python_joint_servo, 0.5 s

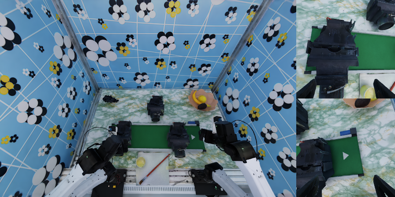R joints 14 41 54 -67 8 21, 190 -283 219, 60 1 -80, -14 -98 -12, 91. L joints -44 29 44 -67 -20 -41, 150 240 188, 64 -15 -75, 0 -98 19, 92. Camera -105 70 923, 62 0 -78, 1 -100 0
right.servo_j([0.244, 0.709, 0.951, -1.173, 0.143, 0.370])
right.gripper.move(0.091)
left.servo_j([-0.763, 0.509, 0.771, -1.168, -0.348, -0.708])
left.gripper.move(0.092)

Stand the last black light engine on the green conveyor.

right.servo_j([-0.001, 0.751, 0.967, -1.158, 0.000, -0.016])
right.gripper.move(0.093)
left.servo_j([-0.775, 1.166, 1.076, -1.028, -0.396, -0.876])
left.gripper.move(0.093)
